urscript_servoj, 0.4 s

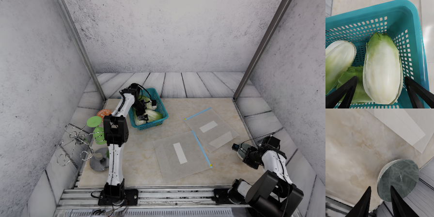R joints -40 64 35 -46 -10 -94, 183 -419 71, 32 -4 -94, 78 -55 29, 42. L joints -7 133 125 -70 21 72, 488 187 117, 15 -37 -92, -98 -19 -8, 96. Camera -134 73 878, 66 -1 -75, -1 -100 0
servoj([-0.6899, 1.1098, 0.6116, -0.8051, -0.1826, -1.6451]) # right
rq_move(144) # right
servoj([-0.1271, 2.3272, 2.1887, -1.2275, 0.3658, 1.2505]) # left
rq_move(1) # left

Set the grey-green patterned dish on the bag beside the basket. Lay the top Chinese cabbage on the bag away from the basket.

servoj([-0.6761, 1.1327, 0.5612, -0.7310, -0.1701, -1.6184]) # right
rq_move(143) # right
servoj([-0.1475, 2.3379, 2.1588, -1.1687, 0.3574, 1.2307]) # left
